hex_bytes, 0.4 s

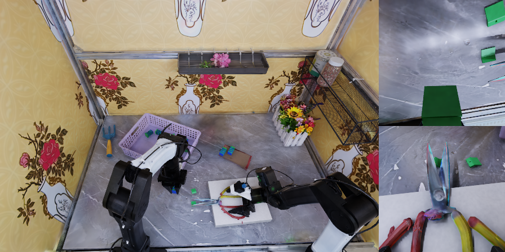R 168 869 362, -87 50 3, 3 1 100, 84. L -63 804 378, 4 96 -27, 98 -9 -16, 22. Camera 910, 0 74 67, 100 0 0

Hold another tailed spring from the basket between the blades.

80080080080080080013B6F088D9EE7C57F36F8CE9
